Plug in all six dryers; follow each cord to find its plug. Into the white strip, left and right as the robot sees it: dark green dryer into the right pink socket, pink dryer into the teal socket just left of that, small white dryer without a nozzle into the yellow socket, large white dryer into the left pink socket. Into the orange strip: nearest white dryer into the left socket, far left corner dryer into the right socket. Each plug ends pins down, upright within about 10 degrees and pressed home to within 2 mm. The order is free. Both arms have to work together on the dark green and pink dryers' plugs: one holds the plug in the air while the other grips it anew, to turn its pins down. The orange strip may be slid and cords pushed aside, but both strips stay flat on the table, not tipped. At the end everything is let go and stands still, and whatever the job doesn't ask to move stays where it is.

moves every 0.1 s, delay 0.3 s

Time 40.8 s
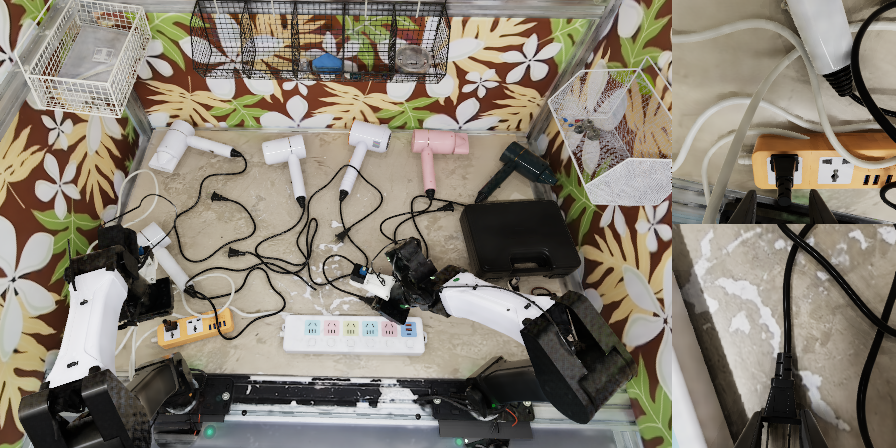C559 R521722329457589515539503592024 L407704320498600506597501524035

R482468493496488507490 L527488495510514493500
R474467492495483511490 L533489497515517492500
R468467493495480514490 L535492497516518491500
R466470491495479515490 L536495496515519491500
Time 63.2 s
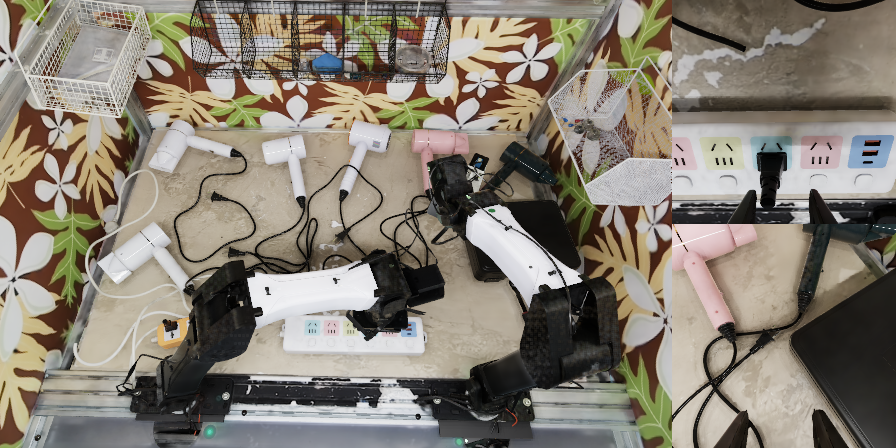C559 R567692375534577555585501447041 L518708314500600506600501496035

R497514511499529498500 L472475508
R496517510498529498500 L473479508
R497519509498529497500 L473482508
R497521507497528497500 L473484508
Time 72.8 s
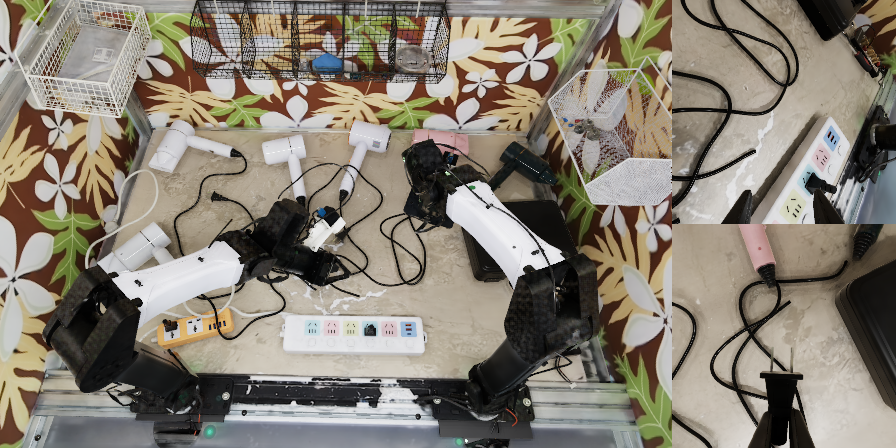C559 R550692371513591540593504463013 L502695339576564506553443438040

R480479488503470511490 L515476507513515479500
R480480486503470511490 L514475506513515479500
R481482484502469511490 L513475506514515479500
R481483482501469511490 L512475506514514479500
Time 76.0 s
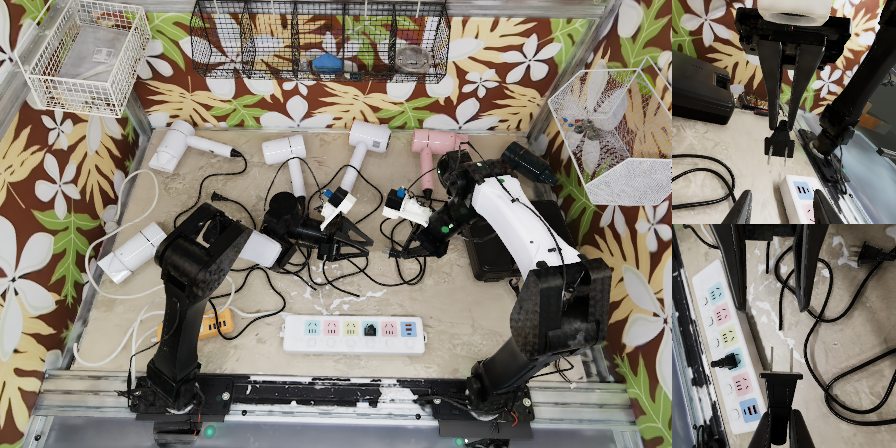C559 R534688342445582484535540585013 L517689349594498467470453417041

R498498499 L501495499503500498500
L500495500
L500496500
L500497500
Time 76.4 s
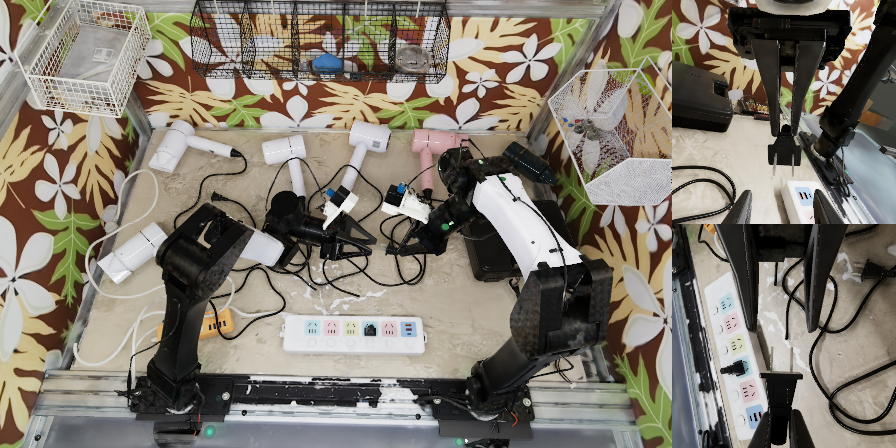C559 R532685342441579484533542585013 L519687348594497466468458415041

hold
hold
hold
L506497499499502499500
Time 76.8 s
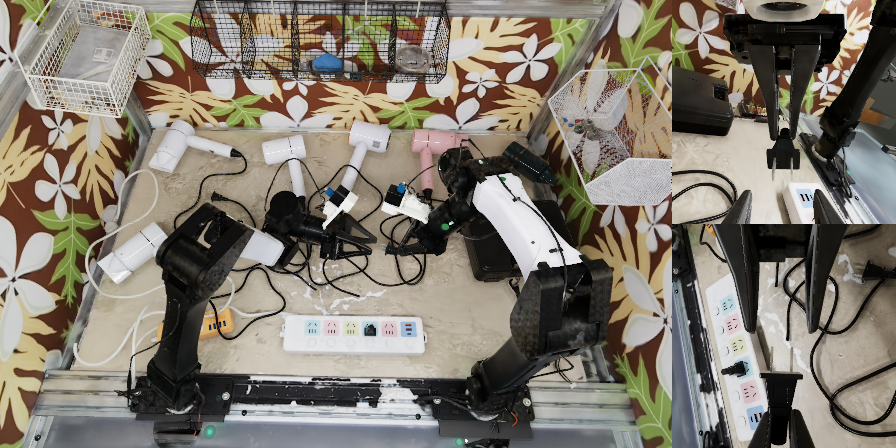C559 R532685342440579484533542585013 L519687348594496466468460414041

L511495498498503499500
L513496497498504498500
L510504498496503500500
L507511499495502501500
L507511499495501502500
L508509498496500502500
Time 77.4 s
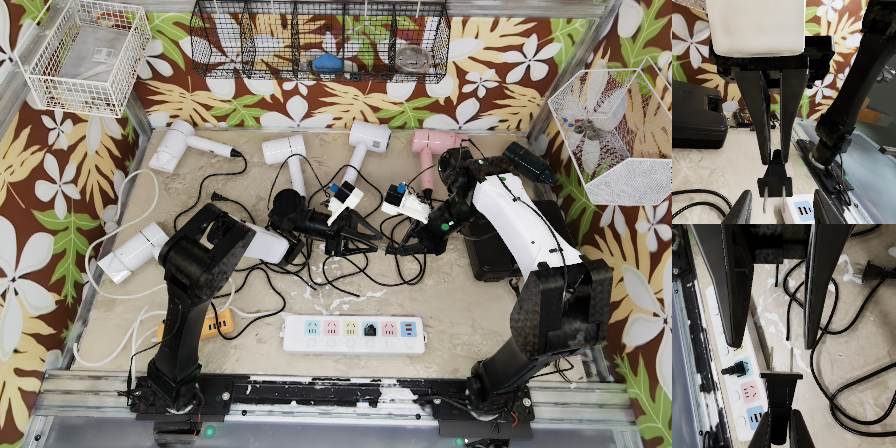C559 R532685342440579484533542585013 L522682348593494463464463415041

L509509497497500502500
L510510498497499502500
L507510500497499502500
L505509502497499502500
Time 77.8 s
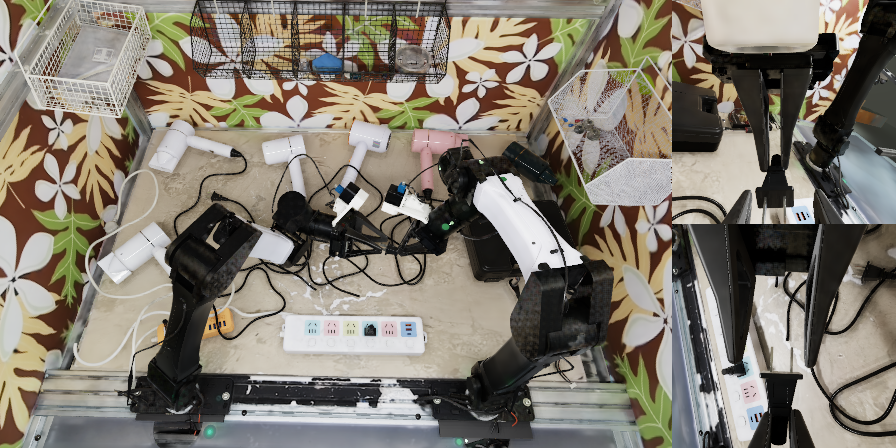C559 R532685342440579485533542585013 L524682347592493462462461416041

L502510503497499502500
L502510503497499503500
L501511503497499503500
L501511503497499503500
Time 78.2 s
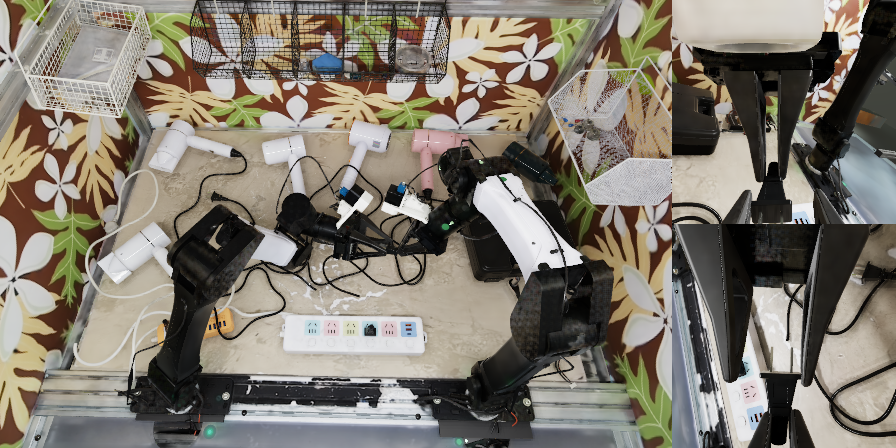C559 R532685342440579484533542585013 L526682345592492462462461416041

L501509502
L500508501
L500506501
L500505500
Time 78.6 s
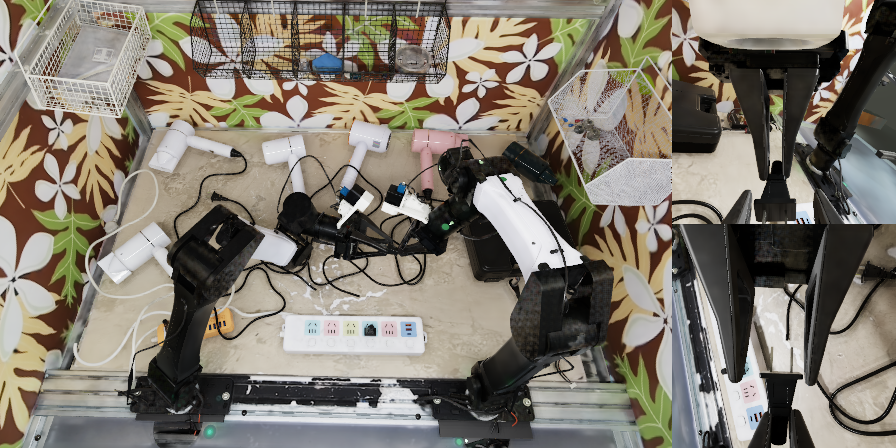C559 R532685342441579485533541585013 L526683346593493463463460416041

L500503500
hold
hold
hold
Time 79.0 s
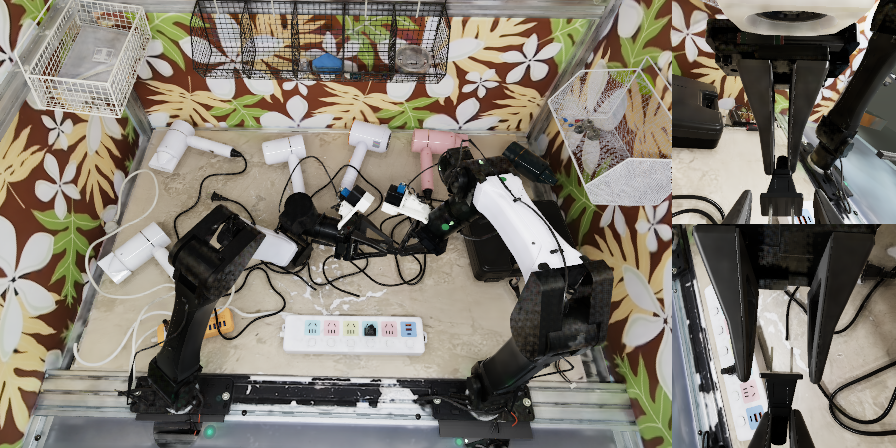C559 R532685342441579485533541585013 L526685346593494463464458416041

hold
L499500499500500500460
L500500499500501500460
L500500499500501500476
L500500499500500500476
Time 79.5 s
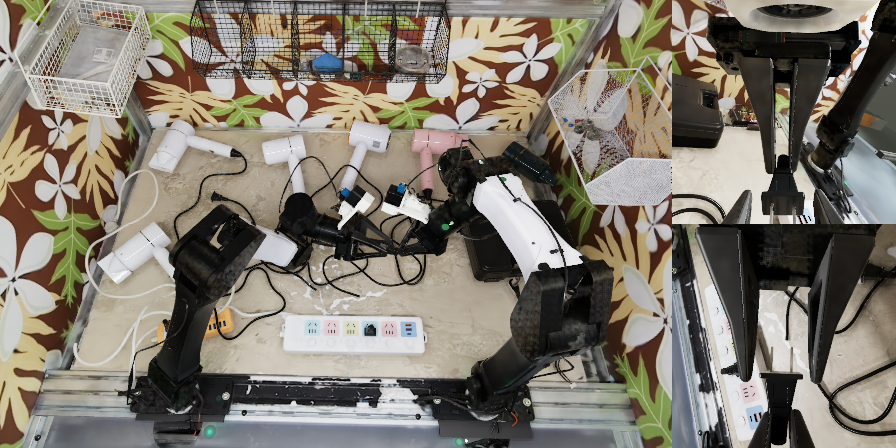C559 R532685342441579485533541585013 L526685346593494463464458417032

L500500499500500500476
L500500499
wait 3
R500500499500500500524
R500500499500500500524
R500500500500500500520
hold
hold
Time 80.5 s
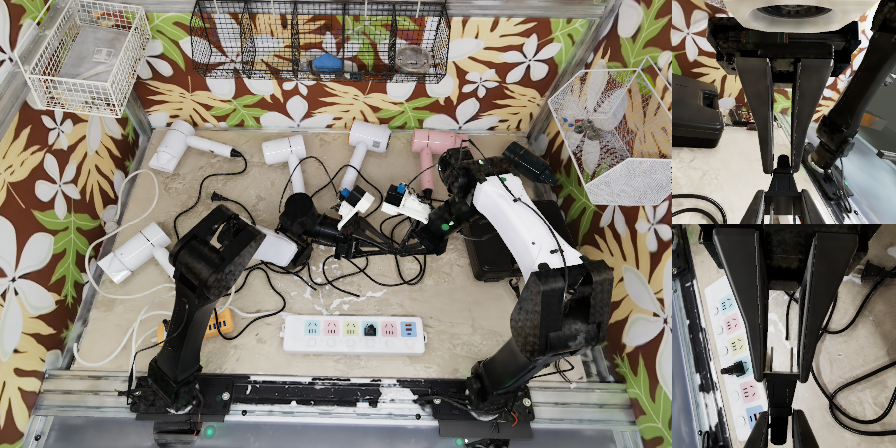C559 R532685342441579485533541585025 L526685346593494463464458416024

hold
R504495501
R507490502
R508490502501502504500
R507491501503503508500
R506495499505507515500
R502497497507509520500
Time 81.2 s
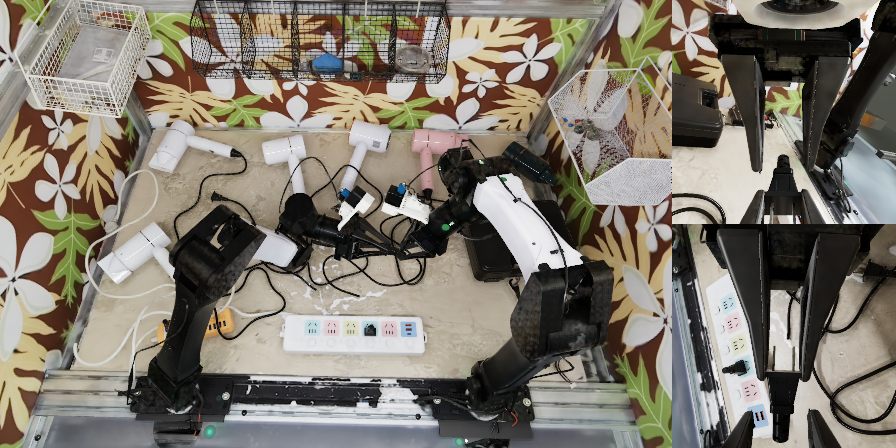C559 R532684342441579484533541585035 L526685346593494463464458417024

R499497499509510524500
R497495505511510526500
R497494508512511527500
R497493509512511527500
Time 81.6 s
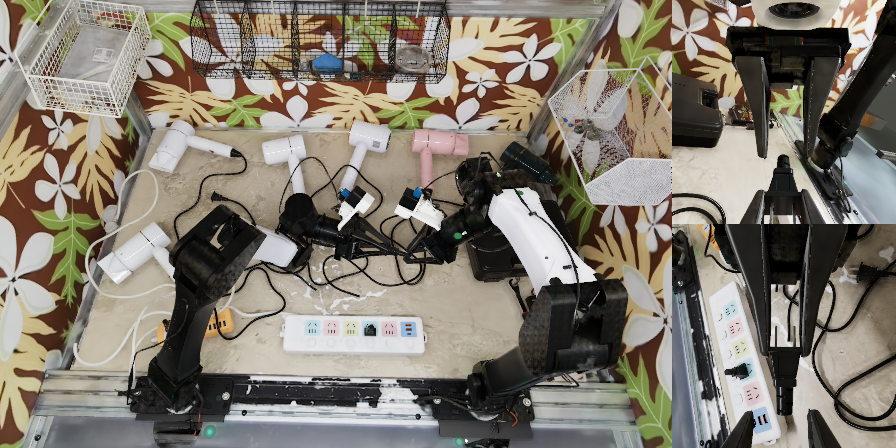C559 R535685340432573492536542583035 L526685346593494463464458417024

R497492508512511527500
R497490509513511527500
R499489509513511528500
R500488509513511528500
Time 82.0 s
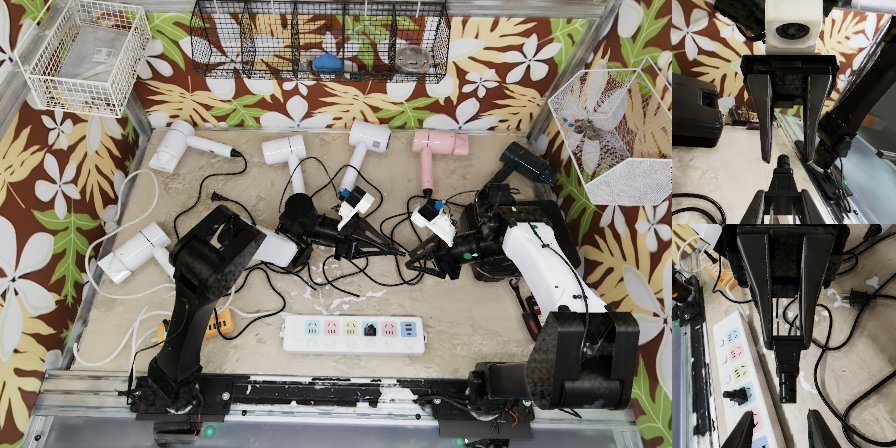C559 R536687338418556507537543582035 L526685346593494463464458417024

R501486510514511527500
R502484510515511526500
R502480512514508522500
R503477513514507518500
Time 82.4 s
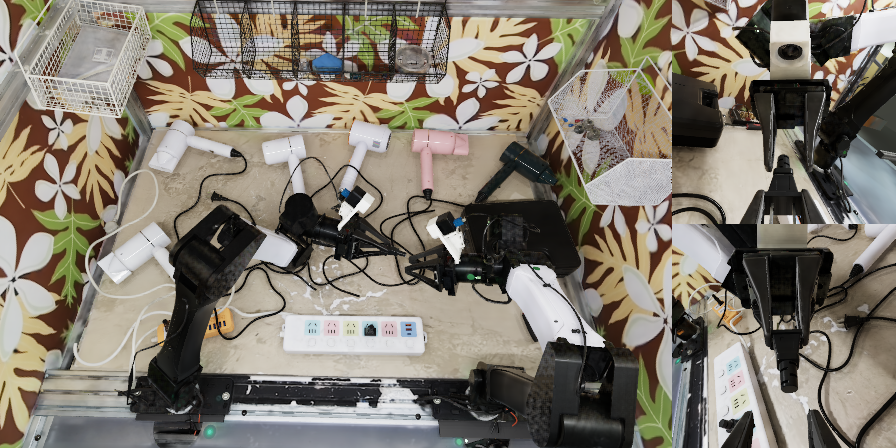C559 R535690336409535523538546580035 L526685346593494463464458417024

R503477510513504513500
R503479508511502509500
R503480507510501505500
R503483507508501502500
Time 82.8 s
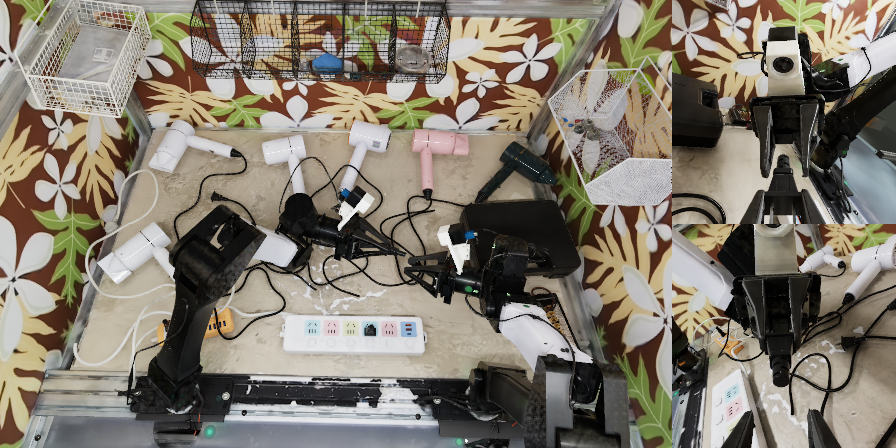C559 R535690337407516534537548579035 L526685346593494463464458417024

R503489504506501501500
R503494503504501501500
R503495503504501500500
R502497502503501500500
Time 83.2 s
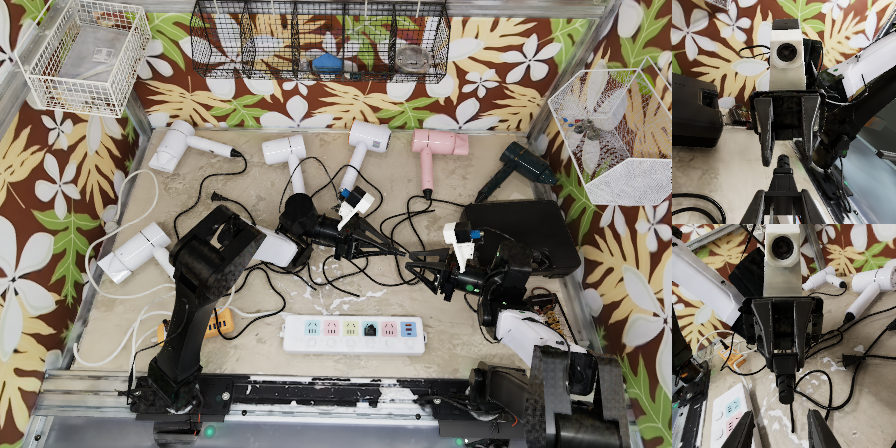C559 R535687339407509536536546581035 L526685346593494463464458417024

R501499502
hold
hold
hold
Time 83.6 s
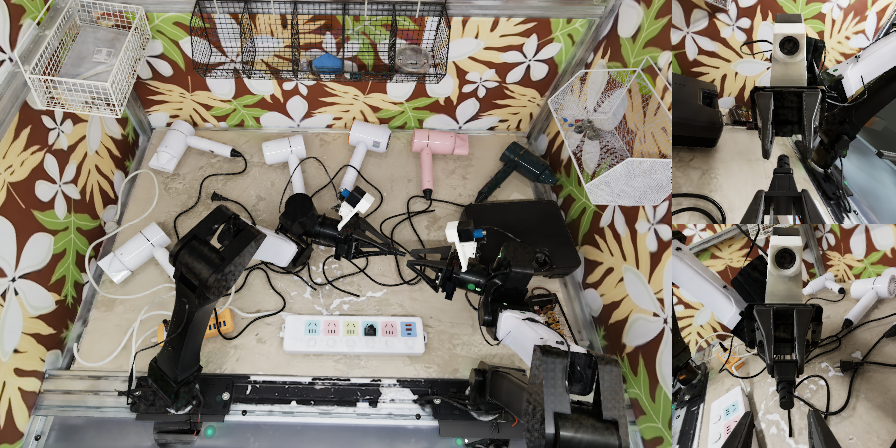C559 R536685339407508537536543583035 L526685346593494463464458417024

hold
hold
R495502503498501499500
R490503506
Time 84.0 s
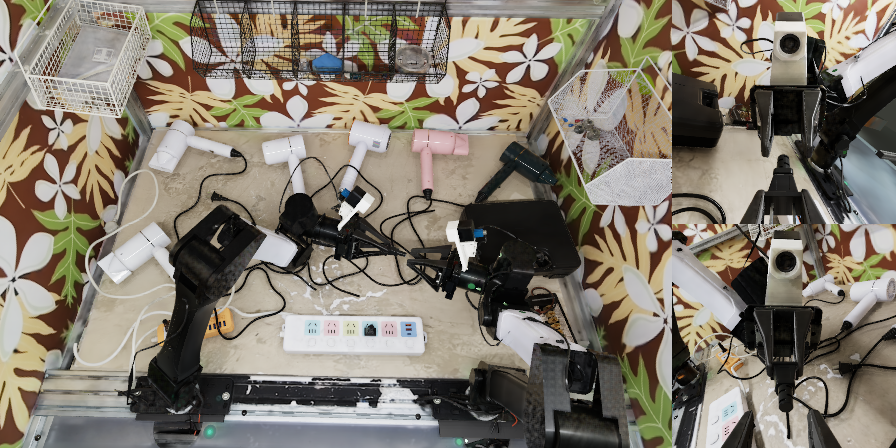C559 R536685339407507537536542583035 L526685346593494463464458417024

R488503508497502499500
R490501508
R492497509
R493496509
R491496509
R491495509503501500500
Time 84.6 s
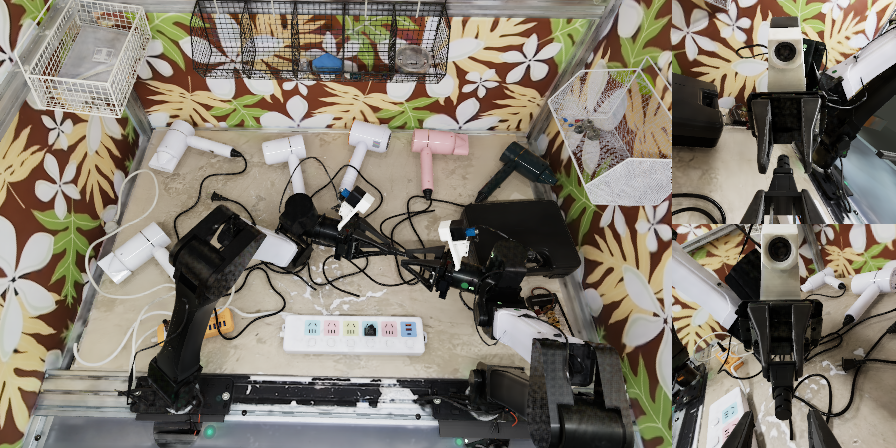C559 R533687340407509537537546581035 L526685346593494463464458417024

R491494509503501500500
R492493509503502500500
R495492508504502499500
R497491508504501499500
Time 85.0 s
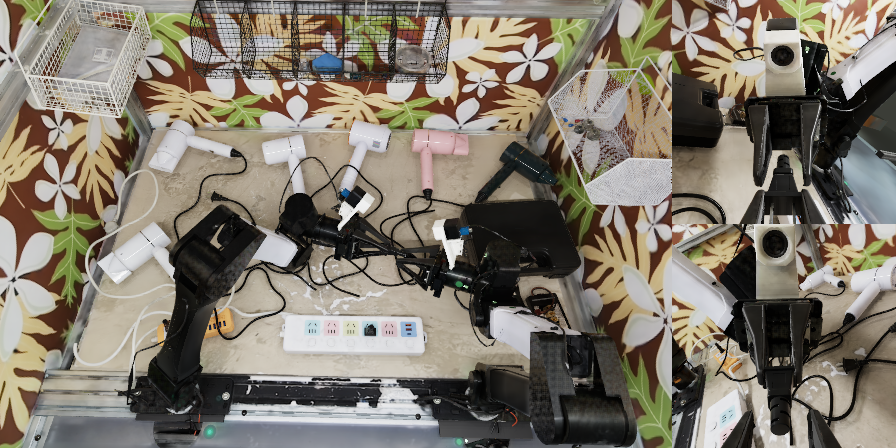C559 R531688341408510537537547580035 L526685346593494463464458417024

R498492507504501500500
R498492506504501500500
R498493506503501500500
R498493505
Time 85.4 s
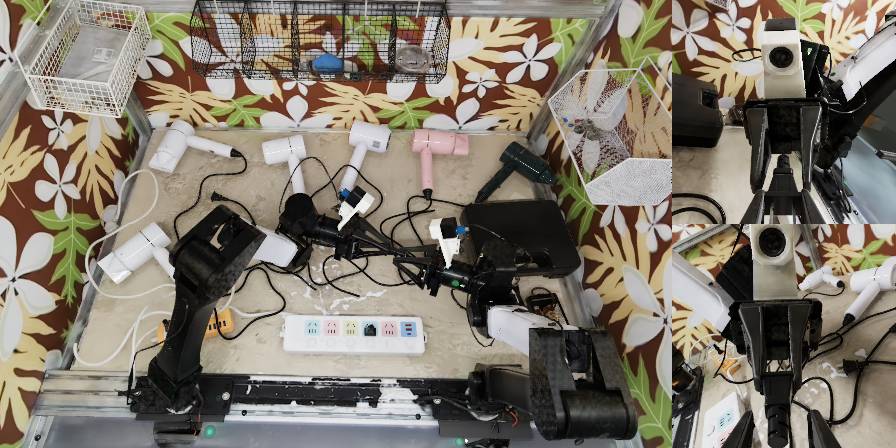C559 R529688342408510537538547580035 L526685346593494463464458417024

R498493504
R499495503
R499497501
R500498500
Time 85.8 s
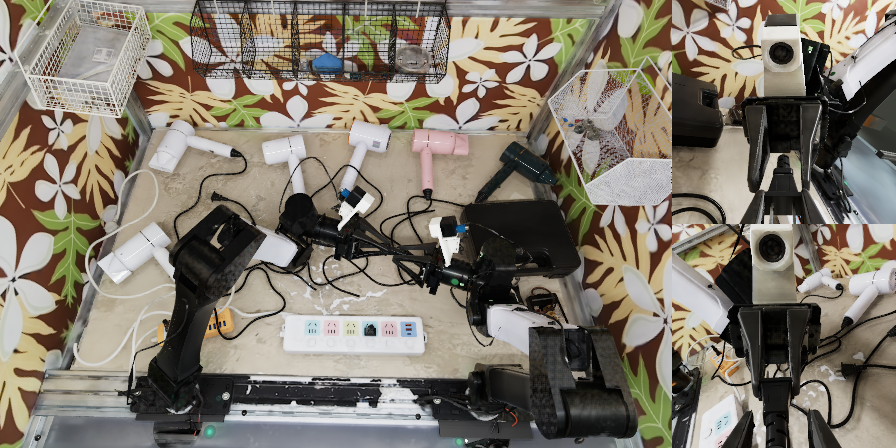C559 R529687343408510538538545581035 L526685346593494463464458417024

hold
hold
hold
hold
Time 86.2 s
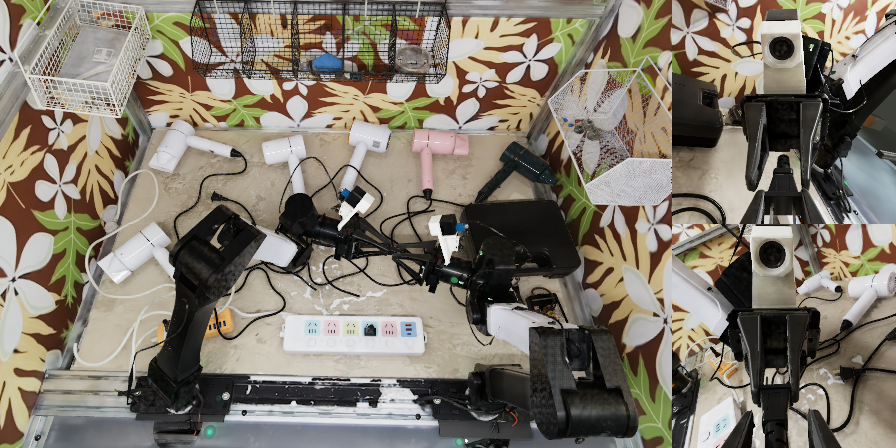C559 R529687343408510539539545581035 L526685346593494463464458417024

hold
R500500500500500500465
R500500500500500500465
R500500501500500500485
R500500501500500500487
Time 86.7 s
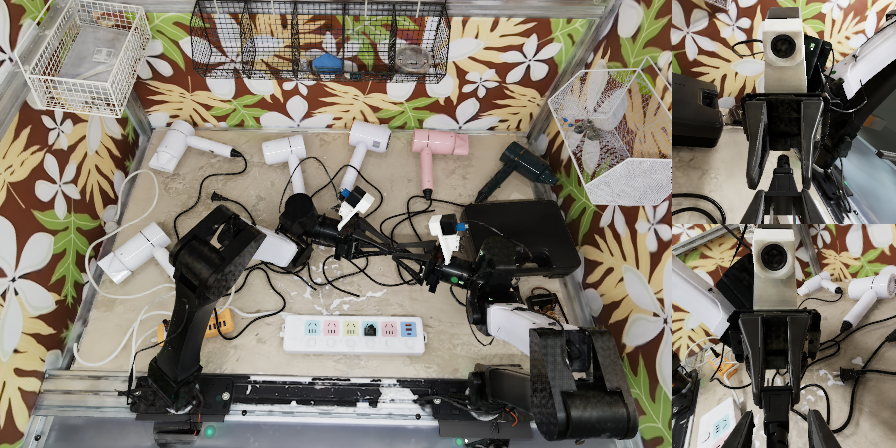C559 R529686343408509538538544581025 L526685346593494463464458417024

R500500501500500500487
R500500501500500500487
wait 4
L499499500501501499518
L499499500501501499518
L499499500501501499516
R500502499 L500501500
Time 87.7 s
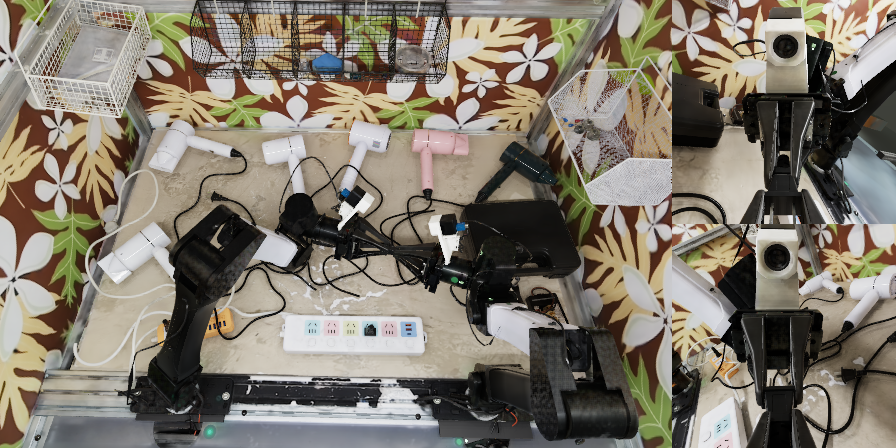C559 R529686343408509538538544581014 L526685346593494464465458417025

R500502499
R500502498
R502502498 L495503503
R503502497 L489503506
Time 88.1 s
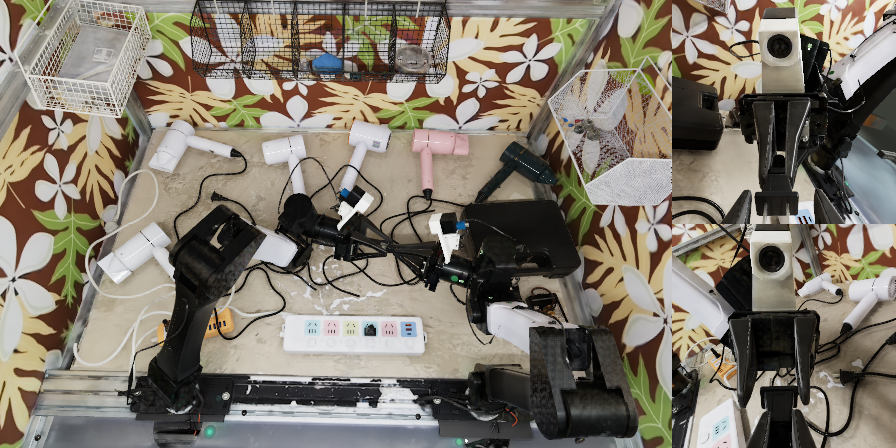C559 R529686344408509538538544581014 L526684346593493463464460416041

R511500493499500499490 L482503508499499502500
R518499488 L476504512499497504500
R515498485494502494490 L476504513500493508500
R505499481489502490490 L481499511501490511500
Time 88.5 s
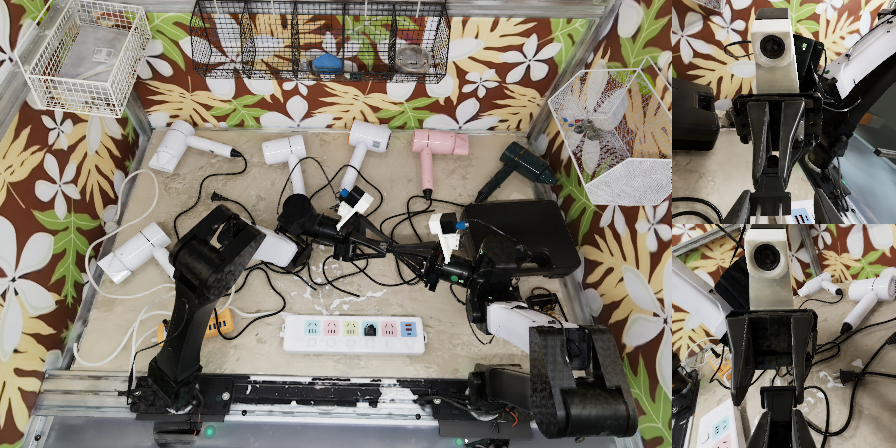C559 R529686344408509538538544581014 L525684346592493462462460417041

R497502478483504486490 L485496509504488514500
R496510479477507483490 L487502510504486516500
R498521478472510481490 L485516513501483519500
R500527478470512480490 L483526515499482522500
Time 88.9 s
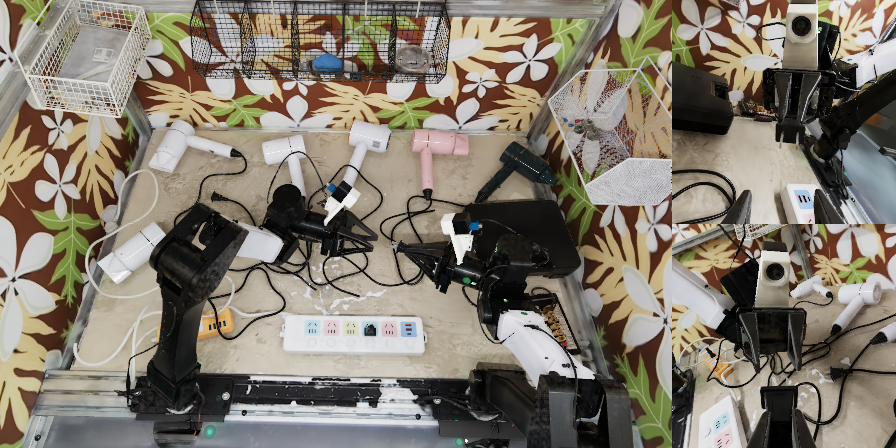C559 R534680341411513543544540580014 L519683349594499467470458414041

R502527477471513479490 L482529514498481523500
R503524477473513478490 L481526513500482522500
R505521478474514478490 L481521513501482521500
R507520479475515478490 L480520513502482521500
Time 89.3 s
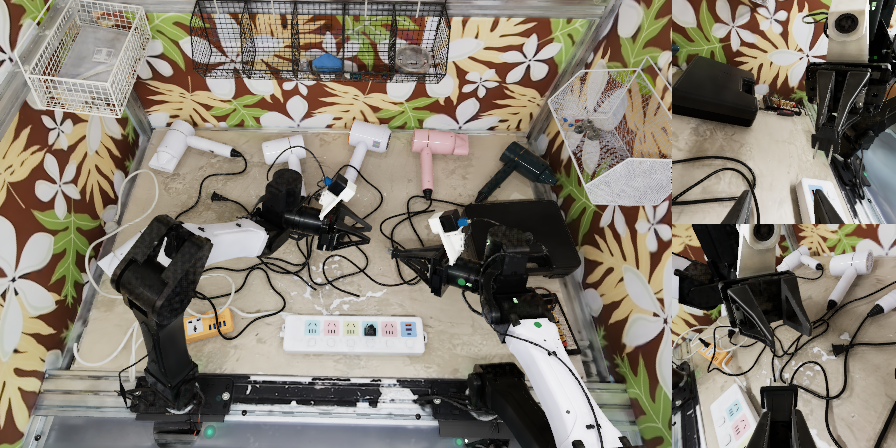C559 R530679336417534544556546569014 L516682353597514481488460409041

R509519480476516477490 L479520513502482521500
R510519480477516477490 L479519513503483521500
R511519481478517477490 L479519513503483521500
R512520480478517477490 L480518512503483521500
